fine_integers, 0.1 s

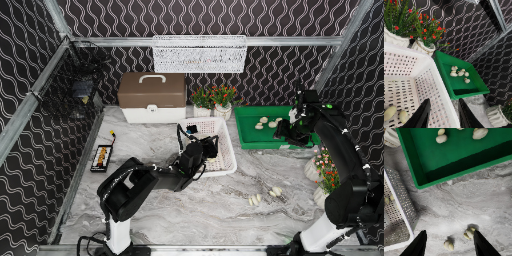R 370 -289 211, 33 11 -94, -29 -93 -21, 60. L 407 -25 161, 85 -51 -15, -32 -71 63, 37. Camera -124 56 884, 63 0 -78, 0 -100 0
37013,-28851,21086,-29009,4877,-4696,5950,40741,-2512,16088,19342,1442,13628,3727

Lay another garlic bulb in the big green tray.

29525,-25036,18972,-28059,10279,-2137,5980,40369,-2811,16169,19175,1293,13536,3816
